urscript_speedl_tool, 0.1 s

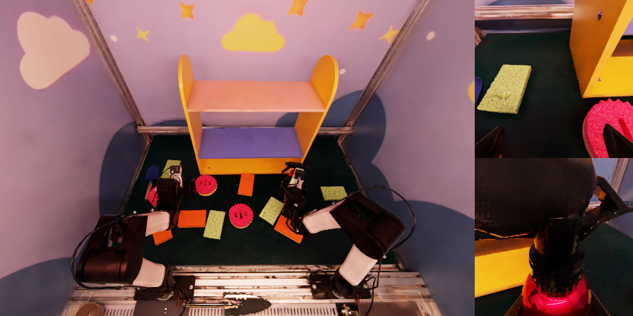R 257 687 446, 29 15 95, 96 0 -29, 48. L -243 716 446, 0 43 90, 100 2 -1, 98. Camera 799, 1 78 63, 100 -1 0

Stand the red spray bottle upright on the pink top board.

speedl(in_tool([0.003, 0.004, 0.001, 0.00, 0.00, 0.00]), a=5) # right
rq_move(245) # right
speedl(in_tool([0.000, 0.000, 0.000, 0.00, 0.00, 0.00]), a=5) # left
rq_move(0) # left
